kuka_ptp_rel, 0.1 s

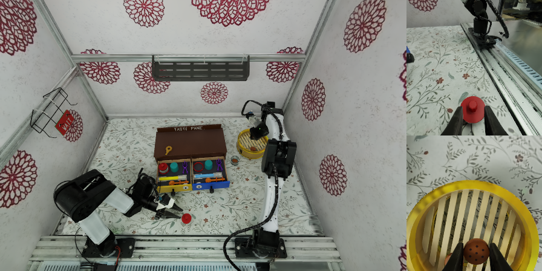R joints -10 139 127 -65 -13 -38, 527 -358 85, 28 16 -94, 50 -87 0, 28. L joints -35 101 16 43 64 38, 123 29 57, -26 -92 -28, -96 27 1, 25. Camera -139 -87 894, 64 1 -77, 0 -100 -1

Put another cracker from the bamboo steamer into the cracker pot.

R: PTP_REL {A1 0.74, A2 -2.97, A3 -3.90, A4 0.99, A5 -0.10, A6 -0.25}
R: GRIP(18.0)
L: GRIP(25.9)
